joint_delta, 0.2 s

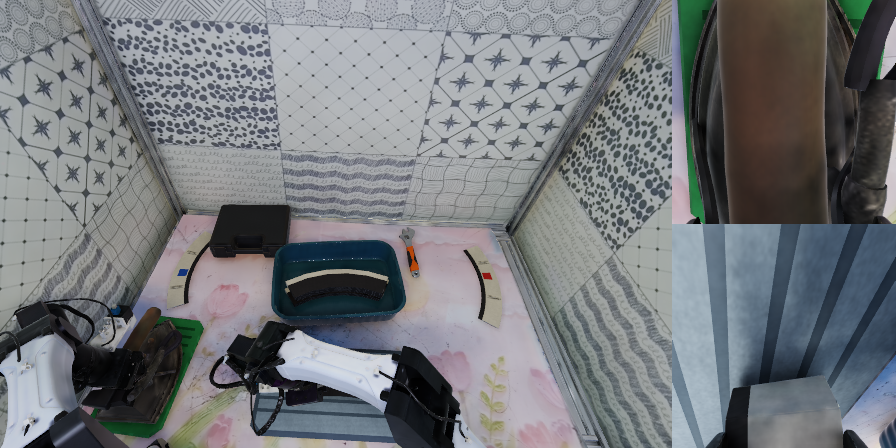R joints 69 134 116 -85 20 -27, 194 53 64, 23 -32 -92, 97 17 18, 55. L joints 47 72 54 -64 10 47, 174 451 111, 22 -3 -98, -2 -100 2, 75. Camera -55 14 820, 69 1 -72, 4 -100 2

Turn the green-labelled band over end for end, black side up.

R499502504499500499523 L500500500500500500458
